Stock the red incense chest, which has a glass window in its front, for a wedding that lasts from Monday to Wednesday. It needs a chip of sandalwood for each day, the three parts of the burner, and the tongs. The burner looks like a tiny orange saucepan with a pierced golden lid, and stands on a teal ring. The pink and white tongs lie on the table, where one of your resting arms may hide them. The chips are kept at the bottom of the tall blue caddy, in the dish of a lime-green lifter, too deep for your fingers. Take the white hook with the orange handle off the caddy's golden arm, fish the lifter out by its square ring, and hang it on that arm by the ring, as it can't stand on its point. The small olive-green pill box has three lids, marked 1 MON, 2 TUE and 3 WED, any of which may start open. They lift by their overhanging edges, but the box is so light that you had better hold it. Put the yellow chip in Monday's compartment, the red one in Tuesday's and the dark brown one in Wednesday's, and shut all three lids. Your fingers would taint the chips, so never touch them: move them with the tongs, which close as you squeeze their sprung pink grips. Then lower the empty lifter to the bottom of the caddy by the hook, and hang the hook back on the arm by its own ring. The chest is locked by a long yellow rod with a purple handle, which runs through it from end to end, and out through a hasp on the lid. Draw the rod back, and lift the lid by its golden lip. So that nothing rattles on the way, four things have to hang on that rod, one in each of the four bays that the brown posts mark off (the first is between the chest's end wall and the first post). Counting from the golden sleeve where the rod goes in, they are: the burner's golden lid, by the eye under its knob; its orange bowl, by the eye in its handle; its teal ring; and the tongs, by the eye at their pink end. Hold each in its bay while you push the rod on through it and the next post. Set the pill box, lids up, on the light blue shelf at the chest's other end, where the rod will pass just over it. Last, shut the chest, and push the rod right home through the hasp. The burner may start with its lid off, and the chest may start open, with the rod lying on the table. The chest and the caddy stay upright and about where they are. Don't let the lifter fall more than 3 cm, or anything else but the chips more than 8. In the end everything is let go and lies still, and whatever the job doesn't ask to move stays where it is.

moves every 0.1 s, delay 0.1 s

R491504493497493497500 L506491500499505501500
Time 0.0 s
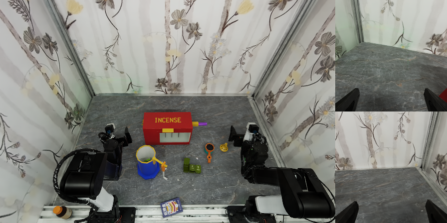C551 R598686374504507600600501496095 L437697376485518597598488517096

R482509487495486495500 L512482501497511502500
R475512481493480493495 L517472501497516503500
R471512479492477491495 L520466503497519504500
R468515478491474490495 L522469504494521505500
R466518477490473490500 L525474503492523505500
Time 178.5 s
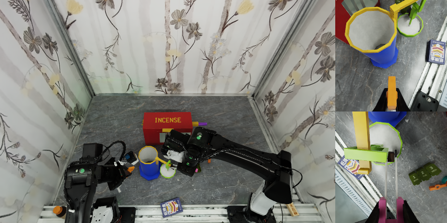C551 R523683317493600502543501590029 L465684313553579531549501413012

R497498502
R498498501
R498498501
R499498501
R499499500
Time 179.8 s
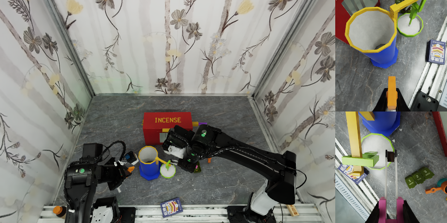C551 R523681321485599507545501589029 L465684313553579531549501413012

R530516517507505514500
R519516513505503512500
R517517513505501511500
R518518514505501511500
R519520511504500509500
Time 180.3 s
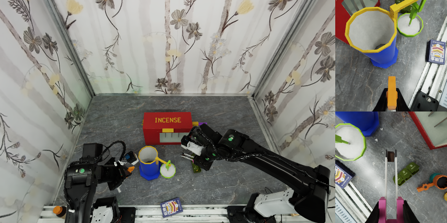C551 R537685327473595517553501585029 L465684313553579531549501413012

R523519512504500507500
R522519512505498506500
R518519509504497505500
R522521510503497503500
R523522512503497502500
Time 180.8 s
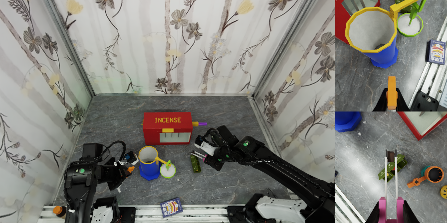C551 R549691332468592523558500582029 L465684313553579531549501413012

R520521510502497502500
R520523513501500501500
R517523516501501501500
R514522515500502501500
R504525510500500502500
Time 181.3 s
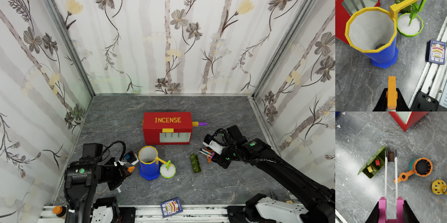C551 R560697337469591527562498578029 L465684313553579531549501413012

R493527505500498503500
R487529500501498505500
R485527499502498506500
R486520499502498506500
R488515499501498505500
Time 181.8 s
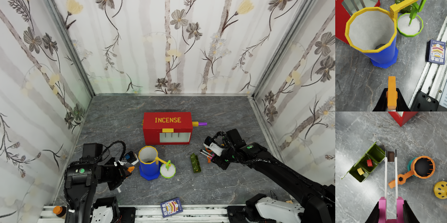C551 R561705339468590529563497578029 L465684313553579531549501413012

R490513498500499504500
R492514495499498503500
R493516492498498503500
R494516492497499503500
R494516491497499503500
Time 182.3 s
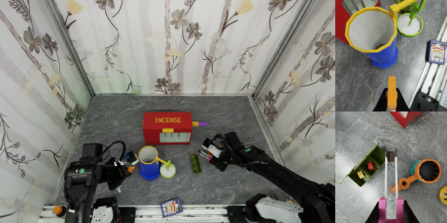C551 R559708339466589530562497578029 L465684313553579531549501413012

R494514492497499503500
R494512493498498502500
R495509495498498502500
R495508495498499502500
R496508495
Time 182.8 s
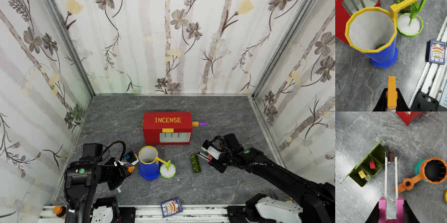C551 R558709338466589530562498578029 L465684313553579531549501413012

R496508495498499502500
R497508496
R498505497
R498503499
R499502499
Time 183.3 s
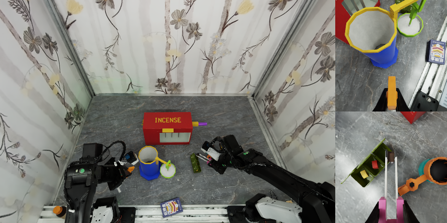C551 R558711337464589529562500579029 L465684313553579531549501413012

R500502499
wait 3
R497502500
R494504501501501500500
R494503501
R496504502
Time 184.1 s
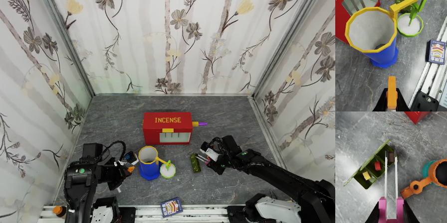C551 R556712336463589527561501579029 L465684313553579531549501413012

R498504503
R499504504
R501505502
R501506502501501498500
R502506501
